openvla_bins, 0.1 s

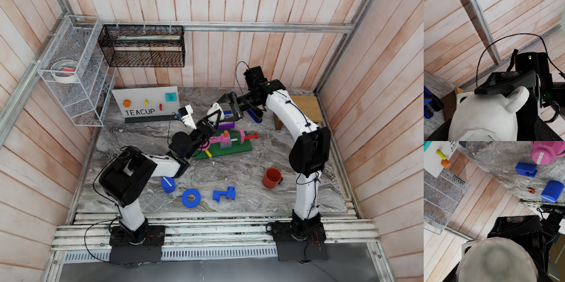R 21 -105 889, -90 32 28, 35 94 4, 62. L 12 -98 881, 61 -77 21, 27 -4 -96, 77. Camera 950, 2 -54 -84

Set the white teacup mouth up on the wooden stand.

133 126 132 136 133 125 156 122 136 127 127 128 129 208
